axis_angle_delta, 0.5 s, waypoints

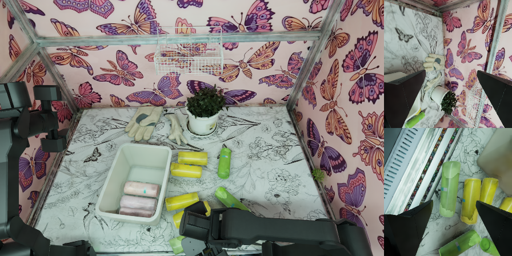R 63 -66 121, 18 32 -93, 86 41 31, 69. L 357 340 375, 78 -2 -62, 62 -3 78, 86. Camera -121 -52 883, 63 0 -77, -2 -100 -1

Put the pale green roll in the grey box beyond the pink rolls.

right position: 0.0 0.5 -3.0; rotation: 0.01 0.05 -1.00 3.1; gripper: 6.9
left position: -0.1 0.0 -0.1; rotation: 0.33 0.94 -0.03 0.2
